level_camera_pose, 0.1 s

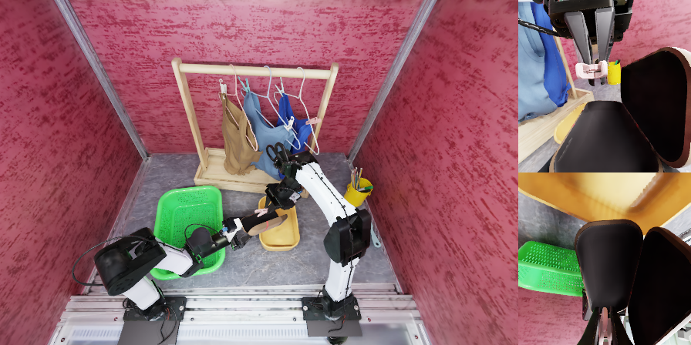R 53 687 398, -48 85 -23, 49 5 -87, 12. L -13 733 358, 88 -3 48, 48 15 -87, 61. Camera 899, 2 77 64, 100 -3 0
R513672349452585477549505413012 L497683340588497548548515413061

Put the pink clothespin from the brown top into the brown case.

R513678350456585472552498414005 L497683340588497548548515413050
